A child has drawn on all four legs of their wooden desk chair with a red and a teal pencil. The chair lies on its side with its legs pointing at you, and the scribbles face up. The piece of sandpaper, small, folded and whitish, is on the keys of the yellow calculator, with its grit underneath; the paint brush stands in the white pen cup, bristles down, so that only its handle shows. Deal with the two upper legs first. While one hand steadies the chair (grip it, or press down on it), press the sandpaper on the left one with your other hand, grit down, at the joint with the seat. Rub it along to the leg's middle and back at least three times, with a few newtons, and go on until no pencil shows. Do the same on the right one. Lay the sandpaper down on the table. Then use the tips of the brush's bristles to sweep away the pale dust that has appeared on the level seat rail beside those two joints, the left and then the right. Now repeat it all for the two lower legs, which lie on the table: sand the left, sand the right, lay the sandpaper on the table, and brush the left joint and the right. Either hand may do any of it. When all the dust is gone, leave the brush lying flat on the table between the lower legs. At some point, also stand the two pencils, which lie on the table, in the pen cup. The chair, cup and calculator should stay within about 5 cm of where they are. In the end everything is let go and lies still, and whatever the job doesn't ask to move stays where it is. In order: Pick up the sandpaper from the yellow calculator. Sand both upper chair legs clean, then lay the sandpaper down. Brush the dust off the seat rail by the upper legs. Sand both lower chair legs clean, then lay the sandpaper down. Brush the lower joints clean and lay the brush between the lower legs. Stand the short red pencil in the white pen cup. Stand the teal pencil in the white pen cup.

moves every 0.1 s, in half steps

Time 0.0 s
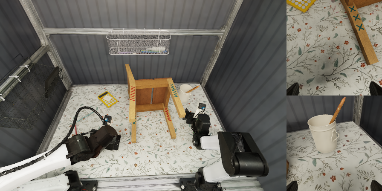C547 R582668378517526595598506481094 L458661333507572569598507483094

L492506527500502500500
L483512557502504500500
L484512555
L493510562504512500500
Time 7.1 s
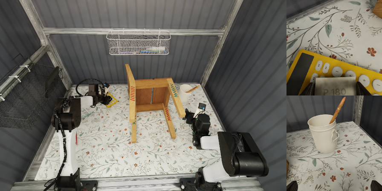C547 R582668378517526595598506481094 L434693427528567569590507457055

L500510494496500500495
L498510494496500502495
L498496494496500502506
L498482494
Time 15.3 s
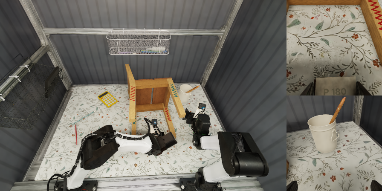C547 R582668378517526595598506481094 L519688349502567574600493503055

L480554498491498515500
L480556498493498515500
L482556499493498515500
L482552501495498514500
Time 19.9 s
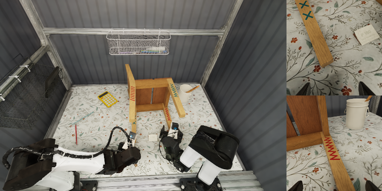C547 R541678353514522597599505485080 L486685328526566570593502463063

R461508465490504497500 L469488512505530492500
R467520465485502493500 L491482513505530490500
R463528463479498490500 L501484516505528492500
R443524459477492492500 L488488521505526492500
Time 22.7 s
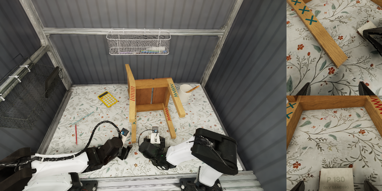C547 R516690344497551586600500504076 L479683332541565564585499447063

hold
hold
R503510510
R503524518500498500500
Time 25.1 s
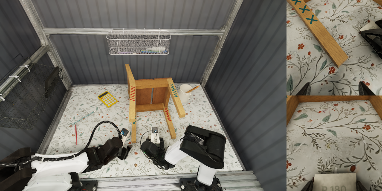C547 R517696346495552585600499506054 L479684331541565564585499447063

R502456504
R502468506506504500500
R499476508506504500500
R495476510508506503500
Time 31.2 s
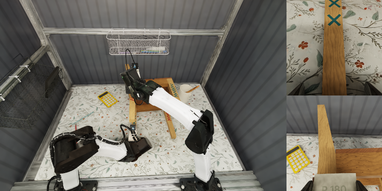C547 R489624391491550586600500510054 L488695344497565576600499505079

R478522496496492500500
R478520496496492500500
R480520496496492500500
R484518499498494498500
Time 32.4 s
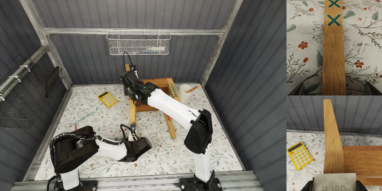C547 R486627391488552585599500514054 L488694344497565576600499505079

R502496500
R502496500
R502496500
R502496500
hold
R502496500
L502500500500500500460
R502496500 L502500500500500500460
L500500500500500500460
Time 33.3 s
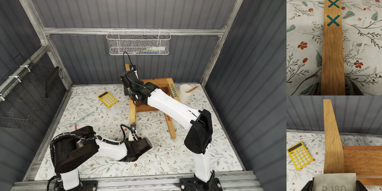C547 R486627391488552585599500514054 L488694345497565576600499505035

L500500498500500500479
L500500498500500500489
L502500498500500500492
L502500498500500500492
L502500498500500500492
R502518498498500500500 L500502500
R500540498494500498500 L500504500
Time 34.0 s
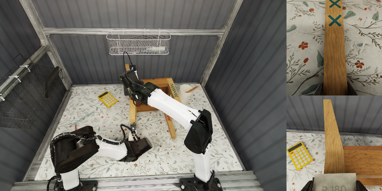C547 R486628391488552585599500514054 L488694345496565576600500505028

R500558496491498493500 L500504500
R498564494487496491500 L500504500
R494550475489496493500 L500504500
R494550455487494493500 L500504500
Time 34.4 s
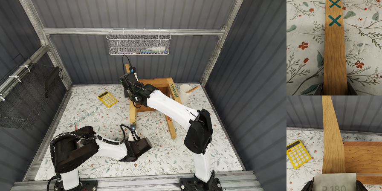C547 R486631391490552585599499513054 L488694345496565576600500505028

R496548425487492493500 L500504500
R498546398485492491500 L500504500
R500546394483492491500 L500504500
R505546392483494491500 L500504500
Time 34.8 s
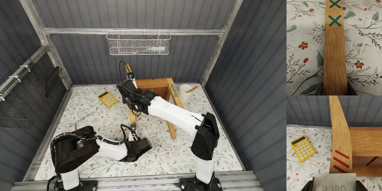C547 R484631379487551585599500515054 L488694345496565576600500505028

R512546397483496491500 L500504498
R517546391483498489500 L500504498
R517546417485498489500 L500504498
R520544429485500489500 L500504498
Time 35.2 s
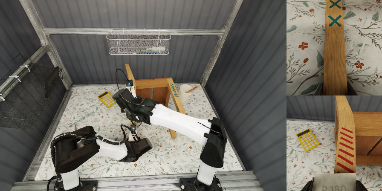C547 R483631367486551585599500517054 L488694345496565576600500505028

R525542440487502489500 L500504498
R526540474487502489500 L500504498
R527538508489504489500 L500504498
R524538548489504489500 L500504498
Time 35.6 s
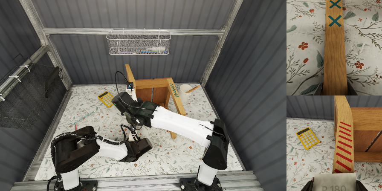C547 R485631364487552585599500515054 L488694345496564576600500505028

R518538574489502489500 L500504498
R511542591489500489500 L500504498
R503540562489496489500 L500504498
R497542558489494489500 L500504498
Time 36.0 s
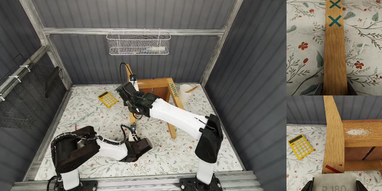C547 R487631377491552585599500511054 L488694345496564577600500505028

R495542562489492489500 L500504498
R495544582489492491500 L500504498
R499544562489494491500
R496546546487492491500 L500504498
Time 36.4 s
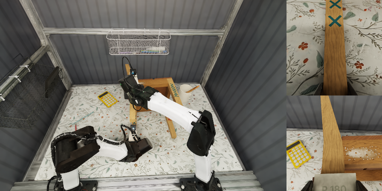C547 R487631389491551585599500511054 L488694345496564577600500505028

R491548535485490489500
R488548501485490491500
R491550467485488491500
R498548428485490491500
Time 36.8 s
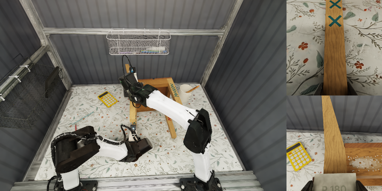C547 R486631391489551586599500512054 L488694345496564577600500505028

R500548402483490489500
R501544382483490489500
R505548410483492489500
R511546415483496489500
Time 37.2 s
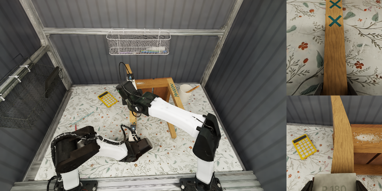C547 R484631378486551585599500516054 L488694345496564577600500505028

R515546413485498489500
R516544395485498489500
R517544413483498489500
R520542427485500489500
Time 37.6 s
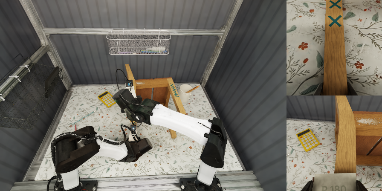C547 R483631367485551584599500517054 L488694345496564577600500505028

R525540442487502489500
R528540474489504489500
R527538510489504489500
R524538548489504489500
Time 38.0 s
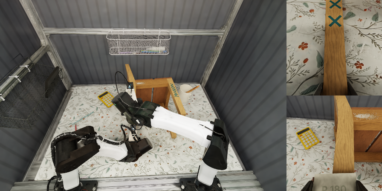C547 R484631364486551585599500516054 L488694345496564577600500505028

R520538574489502489500
R511540591489500489500
R503540562489496489500
R497542558489494489500
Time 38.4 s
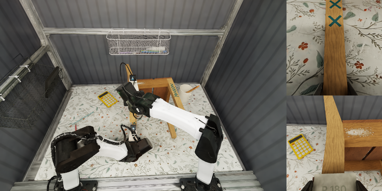C547 R487631377491552585599500511054 L488694345496564577600500505028

R495542562489492491500
R495544582489494491500
R497544562489494491500
R496546546487492491500
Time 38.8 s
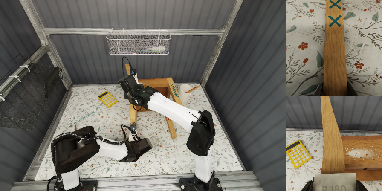C547 R487631389491551585599500511054 L488694345496564577600500505028

R493548534485490489500
R490548501485490491500
R491550467485488491500
R496548429485490491500
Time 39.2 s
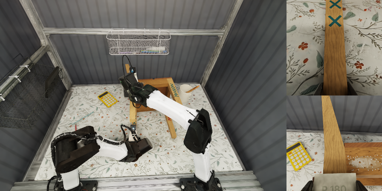C547 R486631392489551585599500512054 L488694345496564577600500505028

R500546402485490489500
R501544384483490489500
R503548410483492489500
R511546415483496489500
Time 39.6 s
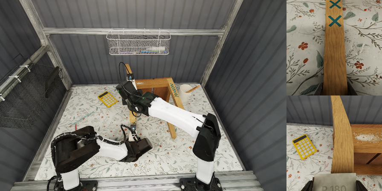C547 R484631378486551585599500516054 L488694345496564577600500505028

R515546413485498489500
R516544395485498489500
R517544413483498489500
R520542429485500489500
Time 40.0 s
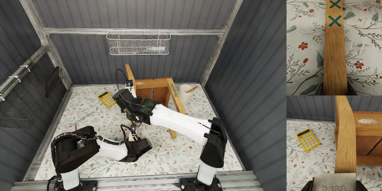C547 R483631367485551585599500517054 L488694345496564577600500505028

R525542442487502489500
R528540474489504489500
R527538510489504489500
R524538548489504489500
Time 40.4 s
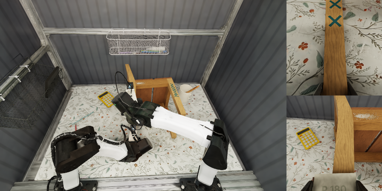C547 R485631364487551585599500515054 L488694345496564577600500505028

R520538574489502489500
R511540591489500489500
R503540560489496489500
R495542558489494489500
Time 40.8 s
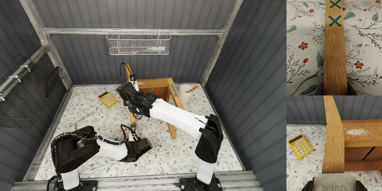C547 R487631377491551585599500511054 L488694345496564577600500505028

R495542562489492489500
R495542582489494491500
R499544560487494491500
R496546546487492491500
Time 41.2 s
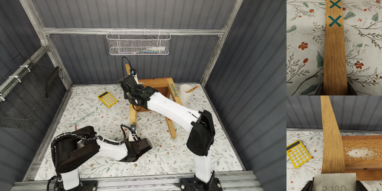C547 R487631388491551585599500511054 L488694345496564577600500505028

R493548536485490491500
R490548501485488491500
R491550467485488491500
R496548429485490489500
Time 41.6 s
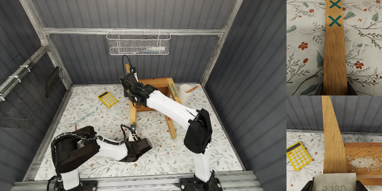C547 R486631391489551585599500512054 L488694345496564577600500505028

R500546402485490489500
R501544384483490489500
R505548410483492489500
R511546415483496489500
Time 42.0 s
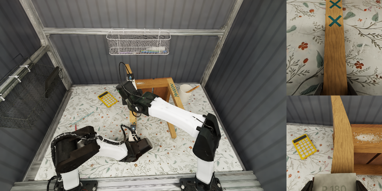C547 R484631378486551585599500516054 L488694345496564577600500505028

R515546413485498489500
R516544395485498489500
R515544413483498489500
R520542429485500489500
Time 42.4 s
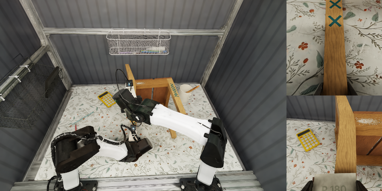C547 R483631367485551584598500517054 L488694345496564577600500505028

R525540442487502489500
R527522460493504493500
R526506476494504498500
R525496494498506500500
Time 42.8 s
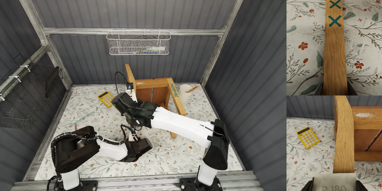C547 R484631363486552585599500516054 L488694345496564577600500505028

R524492498
R524484498
R522476498
R522470498
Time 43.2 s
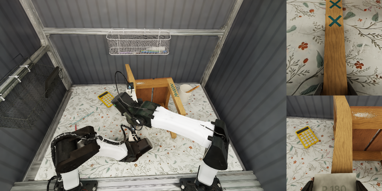C547 R485630363487552584599499515054 L488694345496564577600500505028

R518466497
R518468499
R516470499
R516472499
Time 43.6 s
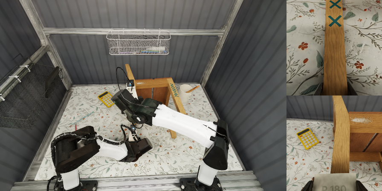C547 R485626362487552584599500515054 L488694345496564577600500505028

R514480499
R514490501
R514494501
R514496501
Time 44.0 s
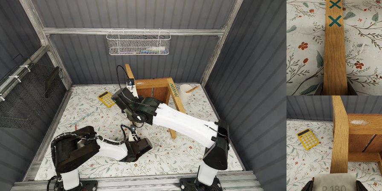C547 R486625362487552584599499515054 L488694345496564577600500505028

R512494503
R512494503
R510492501
R508492501
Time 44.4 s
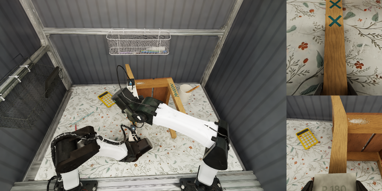C547 R486625362488553584599499515054 L488694345496564577600500505028

R506492500
R504492500
R504492500
R502492500
R502494500
R502494500
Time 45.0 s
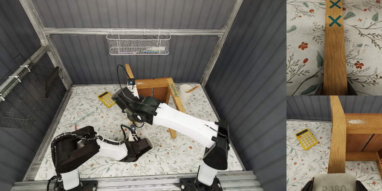C547 R487624362489553584599499514054 L488694345496564577600500505028

R502496500
hold
hold
hold
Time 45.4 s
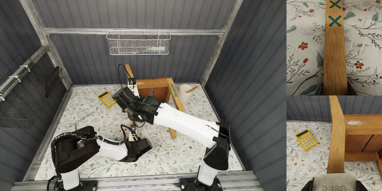C547 R487624362488552585599500514054 L488694345496564577600500505028

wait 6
R519496512
R542490525502498500500
R563484537
R569482540500492500500
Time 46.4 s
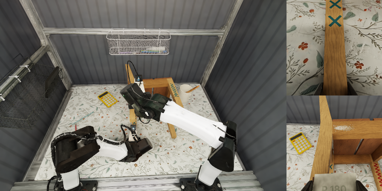C547 R496621367491551585599500510054 L488694345496564577600500505028

R555482537500488500500
R551492536498486498500
R547500538498484498500
R545506538498484496500
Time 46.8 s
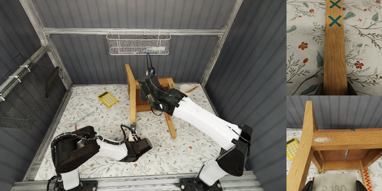C547 R507618374490550586599501511054 L488694345496564577600500505028

R547506540498484498500
R545502540498482498500
R543502540498482500500
R543504540498482500500
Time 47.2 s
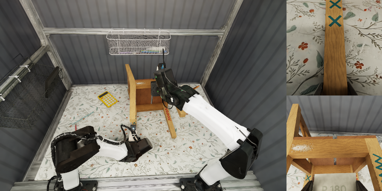C547 R520617381490551586599500511054 L488694345496564577600500505028

R543508540498482500500
R541510539498482500500
R541512541500480500500
R541512541500480500500
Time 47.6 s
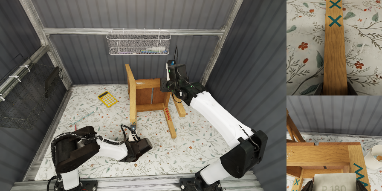C547 R532618389489552585599500513054 L488694345496564577600500505028

R539512541500480500500
R531518539500480500500
R519524534500480500500
R508534531498480500500
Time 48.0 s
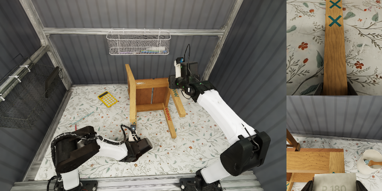C547 R543618395487550585599499515054 L488694345496564577600500505028

R502538528496482500500
R494538526496484500500
R488542521496486502500
R481546515496488502500
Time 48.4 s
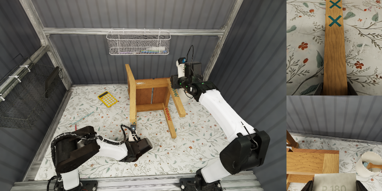C547 R546619397485550585598499518054 L488694345496564577600500505028

R481548513496490502500
R481544511496492502500
R483540511498492502500
R483538511498492502500
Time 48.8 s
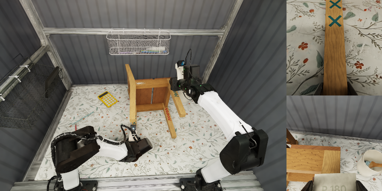C547 R546623397484551584598499519054 L488694345496564577600500505028

R483532511498492502500
R483522509498492502500
R485518509500492502500
R485520509498492500500
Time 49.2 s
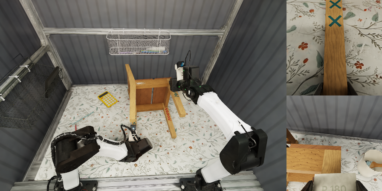C547 R545625397483551585598499520054 L488694345496564577600500505028

R485520507498492500500
R485520507496494500500
R487520507496494502500
R490520505
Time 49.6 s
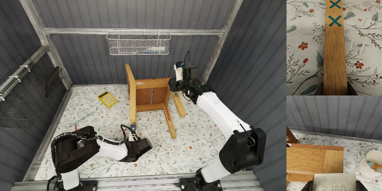C547 R544626398482551584598500522054 L488694345496564577600500505028

R494514504
R496506500
hold
hold
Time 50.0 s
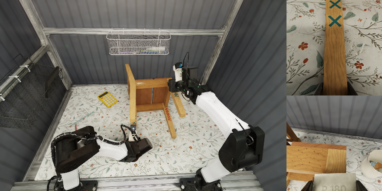C547 R543627398480552583597500523054 L488694345496564577600500505028

hold
R502520498498500498500
R502542498494502498500
R502558494488500497500
R502556494484502495500
